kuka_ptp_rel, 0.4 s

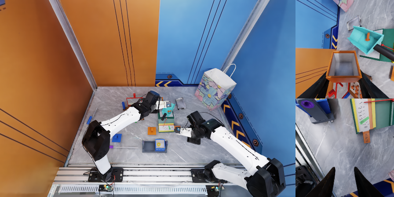R joints 27 67 50 -61 0 -50, 194 -206 120, 20 9 -98, 96 -23 17, 43. L joints -41 99 80 -19 -11 57, 397 0 216, 71 -35 -61, -68 -10 -73, 62. Camera -124 54 879, 64 1 -76, 1 -100 0

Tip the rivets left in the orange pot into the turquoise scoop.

R: PTP_REL {A1 14.61, A2 -2.71, A3 -5.86, A4 12.71, A5 -16.62, A6 3.25}
R: GRIP(43.7)
L: PTP_REL {A1 5.35, A2 -17.40, A3 -19.13, A4 0.08, A5 29.02, A6 -9.27}
L: GRIP(20.5)
